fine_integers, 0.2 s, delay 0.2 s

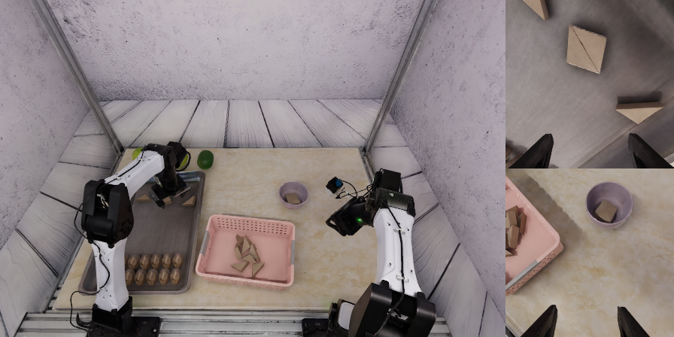R 266 -312 190, 43 37 -82, 64 -77 -1, 54. L 405 236 79, 2 12 -99, 67 -74 -8, 68. Camera -166 -79 887, 67 2 -74, 1 -100 -2
26622,-31189,19037,-26479,-9579,-8221,5442,40522,23582,7943,-28344,-10814,-974,6775

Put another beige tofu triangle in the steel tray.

26627,-31179,19056,-26489,-9560,-8224,5540,34096,16761,10885,-31125,-263,-231,3368
